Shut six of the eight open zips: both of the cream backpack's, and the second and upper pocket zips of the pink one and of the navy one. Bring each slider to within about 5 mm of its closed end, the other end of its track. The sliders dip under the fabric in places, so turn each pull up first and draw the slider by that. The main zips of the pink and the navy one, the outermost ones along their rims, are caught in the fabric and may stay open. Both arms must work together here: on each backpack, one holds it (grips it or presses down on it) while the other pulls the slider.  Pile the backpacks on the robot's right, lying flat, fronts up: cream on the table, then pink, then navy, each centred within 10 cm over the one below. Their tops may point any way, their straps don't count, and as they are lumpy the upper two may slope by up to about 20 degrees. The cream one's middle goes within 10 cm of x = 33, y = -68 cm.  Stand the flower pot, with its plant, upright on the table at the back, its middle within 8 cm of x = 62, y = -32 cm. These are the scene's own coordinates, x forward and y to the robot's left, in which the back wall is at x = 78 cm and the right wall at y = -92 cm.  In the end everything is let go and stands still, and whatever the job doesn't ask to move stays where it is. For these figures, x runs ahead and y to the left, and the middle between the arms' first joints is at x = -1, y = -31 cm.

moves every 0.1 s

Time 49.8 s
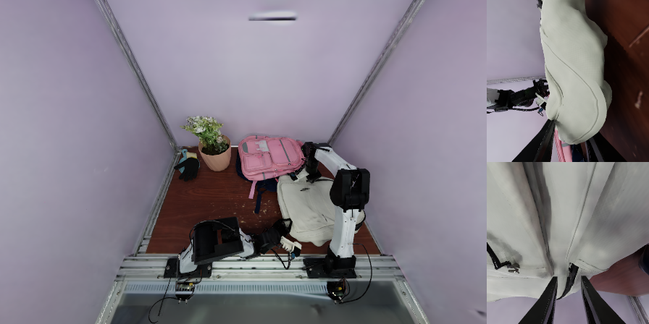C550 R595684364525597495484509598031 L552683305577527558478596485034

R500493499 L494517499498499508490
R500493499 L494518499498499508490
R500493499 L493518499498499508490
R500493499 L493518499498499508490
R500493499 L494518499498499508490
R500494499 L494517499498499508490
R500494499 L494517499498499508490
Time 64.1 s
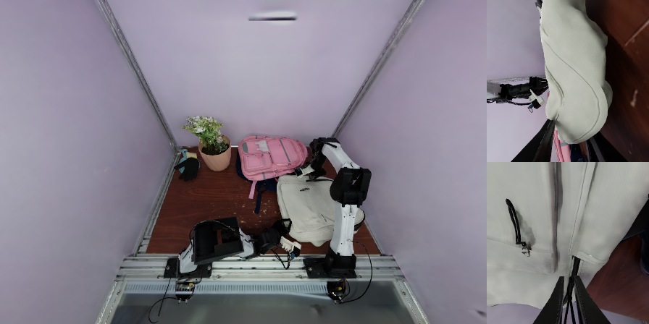C550 R595682364504599484483516597013 L552684305576528558477596484035

R510487508506499496500 L495515499499500507490
R510488508506499496500 L496514499499500507490
R510488507506499496500 L496514499499500507490
R510488507506499496500 L495515499499500508490
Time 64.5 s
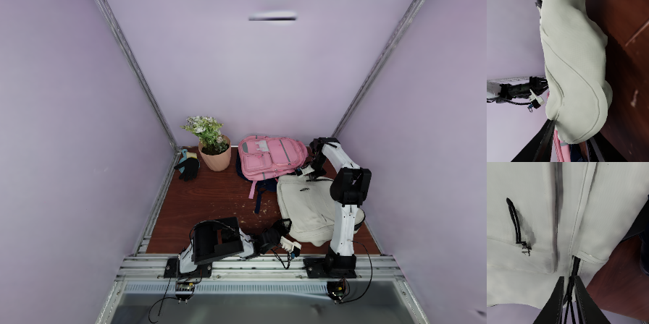C550 R596682364504599485483516597013 L552684305576528558477596484035

R509488507506499496500 L495516498499500508490
R509488507506500496500 L494516498499500508490
R509488507506500496500 L495516498499500508490
R509488507505500496500 L494516499499500508490
R509488507506500496500 L495515499499500508490
R509488507506500496500 L495516498499500508490
R509489507505500496500 L495515499499500508490
R509489507505500496500 L494516499499500508490
R509489507505500496500 L494516498499500508490
R509489507505500496500 L495516498499500508490
R509489507506500496500 L495515499499500508490
R509489507505500496500 L495515499499500508490
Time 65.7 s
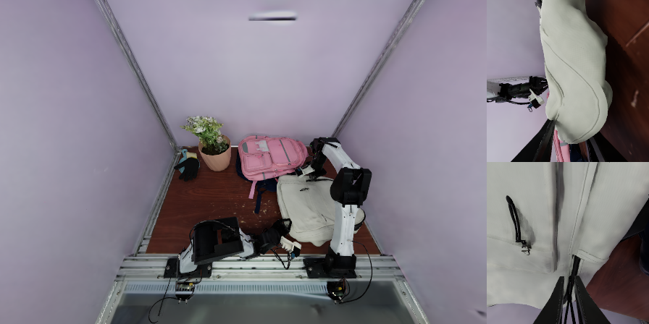C550 R596681364505599485482516597013 L552684305576528558478596484035

R508489507505500497500 L494516498499500508490
R507490506505500497500 L494516498499500509490
R506490506505500497500 L494516498499500509490
R506490506505500497500 L495516499500500509490
R506490506505500497500 L494516498500500509490
R513493507504505497507 L494516498500500509490
